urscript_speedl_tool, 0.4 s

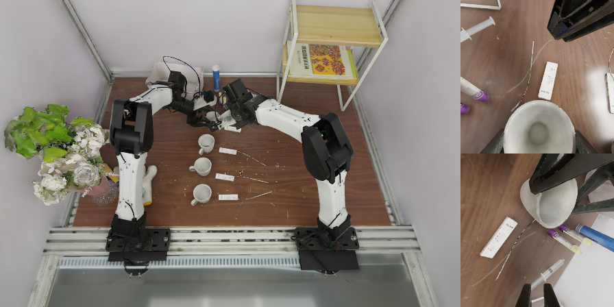R 16 765 592, -21 81 55, -47 -57 67, 13. L -74 814 612, 78 63 1, 1 0 -100, 61. Camera 874, 1 88 48, 100 -1 0

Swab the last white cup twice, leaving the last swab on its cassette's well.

speedl(in_tool([-0.078, -0.032, 0.018, 0.32, 0.39, 0.53]), a=5) # right
rq_move(220) # right
speedl(in_tool([0.000, 0.000, 0.000, 0.00, 0.00, 0.00]), a=5) # left
rq_move(102) # left
